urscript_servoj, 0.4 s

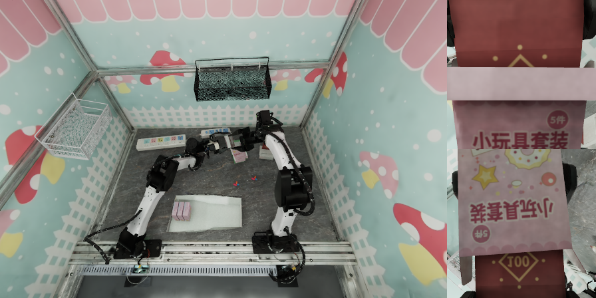R joints 5 102 91 -48 -52 75, 406 -136 234, 25 81 -52, -70 -22 -68, 57. L joints -30 153 106 75 55 26, 466 -121 175, 3 -96 26, -65 -22 -73, 65. Camera -152 -93 922, 60 0 -80, -3 -100 -2
servoj([0.0861, 1.7751, 1.5816, -0.8297, -0.9160, 1.3102]) # right
rq_move(99) # right
servoj([-0.5266, 2.6726, 1.8456, 1.3126, 0.9561, 0.4464]) # left
rq_move(77) # left

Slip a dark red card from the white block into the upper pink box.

servoj([0.0872, 1.7799, 1.5975, -0.8371, -0.9146, 1.3135]) # right
rq_move(109) # right
servoj([-0.5267, 2.6726, 1.8456, 1.3130, 0.9532, 0.4464]) # left
rq_move(88) # left
